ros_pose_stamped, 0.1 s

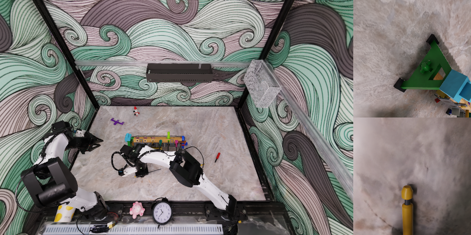R 195 139 21, -3 11 -99, 95 31 0, 35. L 311 366 159, 46 -44 -78, 57 -53 63, 29. Camera -134 -53 896, 65 -1 -76, 0 -100 1
right_pose: {position: {x: 0.1953, y: 0.1395, z: 0.0206}, orientation: {x: -0.587, y: -0.807, z: -0.033, w: 0.044}}
right_gripper: {position: 0.0351}
left_pose: {position: {x: 0.3114, y: 0.3664, z: 0.1590}, orientation: {x: 0.864, y: 0.376, z: 0.130, w: 0.309}}
left_gripper: {position: 0.0292}

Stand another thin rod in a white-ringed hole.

right_pose: {position: {x: 0.1936, y: 0.1392, z: 0.0153}, orientation: {x: -0.590, y: -0.806, z: -0.030, w: 0.042}}
right_gripper: {position: 0.0349}
left_pose: {position: {x: 0.3112, y: 0.3662, z: 0.1593}, orientation: {x: 0.864, y: 0.376, z: 0.130, w: 0.309}}
left_gripper: {position: 0.0296}
